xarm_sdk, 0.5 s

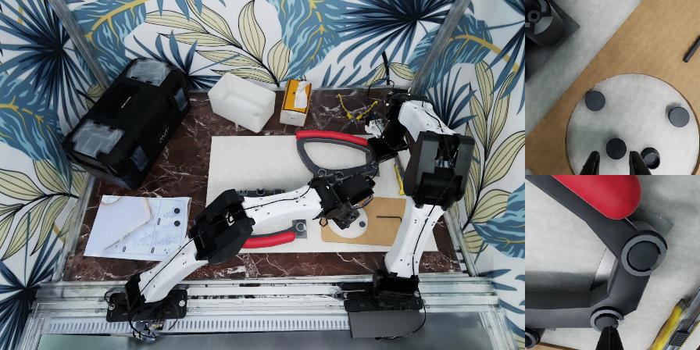R 395 -373 60, -2 0 -100, 25 -97 0, 0. L 234 -240 43, 26 -41 -87, -84 -54 0, 24. Camera -114 6 887, 49 -1 -87, -4 -100 -1
right.set_servo_cartesian([394.5, -372.7, 59.8, -179.9, 1.1, 14.5])
right.set_gripper_position(0)
left.set_servo_cartesian([234.4, -239.9, 43.1, 179.9, -29.0, -57.1])
left.set_gripper_position(220)

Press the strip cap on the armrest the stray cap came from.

right.set_servo_cartesian([391.0, -370.1, 44.2, -179.3, 2.1, 14.5])
left.set_servo_cartesian([233.7, -242.9, 24.1, 180.0, -28.5, -57.0])
left.set_gripper_position(221)
